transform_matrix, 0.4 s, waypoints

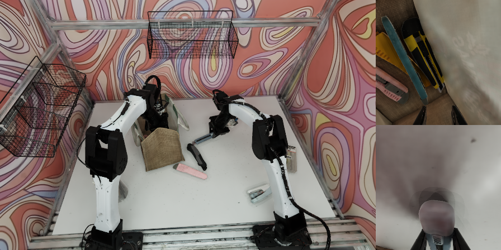R 467 -111 23, 3 29 -96, -92 -36 -14, 30. L 419 123 124, 5 -35 -94, -3 -94 35, 28. Camera -110 46 827, 62 -3 -78, -5 -100 0
right matrix: 0.388 -0.921 0.034 0.467 -0.887 -0.362 0.288 -0.111 -0.253 -0.141 -0.957 0.023; gripper: 0.030
left matrix: 0.998 -0.029 0.048 0.419 -0.011 -0.938 -0.347 0.123 0.055 0.346 -0.937 0.124; gripper: 0.028

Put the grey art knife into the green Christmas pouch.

right matrix: 0.711 -0.701 0.052 0.427 -0.631 -0.604 0.488 -0.107 -0.310 -0.380 -0.872 0.112; gripper: 0.019
left matrix: 0.992 -0.079 0.102 0.416 -0.032 -0.915 -0.402 0.112 0.125 0.396 -0.910 0.188; gripper: 0.050
